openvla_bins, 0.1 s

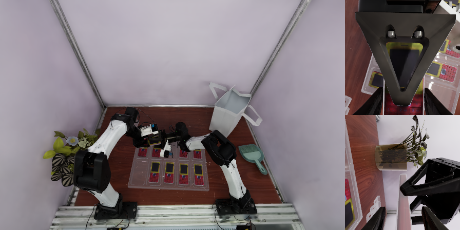R -123 152 853, -97 16 -16, 0 -67 -74, 50. L -144 148 842, 45 51 73, 23 73 -65, 55. Camera 903, 3 -65 -76

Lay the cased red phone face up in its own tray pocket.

136 127 130 129 127 129 177 128 128 128 128 128 128 41
